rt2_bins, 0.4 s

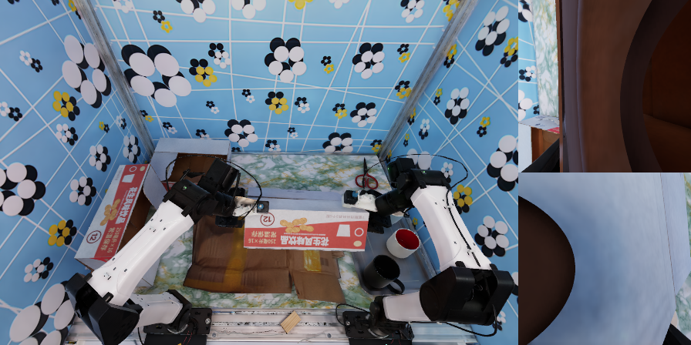R 259 -247 222, 13 42 -90, 99 -14 7, 75. L 251 114 264, 37 -40 -84, -91 4 -42, 61. Camera -124 62 886, 64 1 -76, 2 -100 1

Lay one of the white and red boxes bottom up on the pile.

0 128 127 127 127 129 129 49 126 131 129 130 127 128 90
